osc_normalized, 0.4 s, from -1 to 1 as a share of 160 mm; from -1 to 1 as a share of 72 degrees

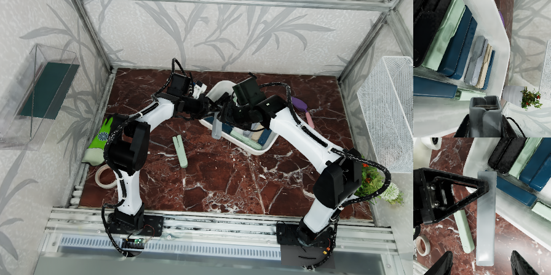R 351 -3 195, 34 47 -82, -1 -87 -50, 55. L 425 36 136, 17 -85 -50, 1 -50 86, 28. Camera -134 45 950, 47 2 -88, 6 -100 1

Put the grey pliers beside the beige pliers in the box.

[0.089, 0.080, -0.160, 0.007, 0.000, -0.014, -0.19, 0.000, 0.001, -0.005, -0.002, 0.003, -0.001, 0.63]
